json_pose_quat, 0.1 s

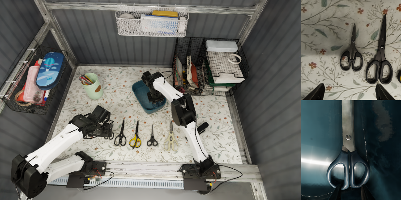R 410 -71 42, 5 -15 -99, 27 -95 16, 27. L 176 224 100, 28 -3 -96, 0 -100 3, 72. Camera -154 -40 963, 53 2 -85, 3 -100 0
{"right": {"position": [0.410, -0.071, 0.042], "rotation": [0.077, 0.987, 0.137, 0.015], "gripper": 0.027}, "left": {"position": [0.176, 0.224, 0.100], "rotation": [0.017, 0.990, 0.000, 0.139], "gripper": 0.072}}

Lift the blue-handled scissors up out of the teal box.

{"right": {"position": [0.410, -0.069, 0.030], "rotation": [0.079, 0.987, 0.136, 0.020]}, "left": {"position": [0.175, 0.223, 0.112], "rotation": [0.019, 0.990, -0.006, 0.140], "gripper": 0.073}}
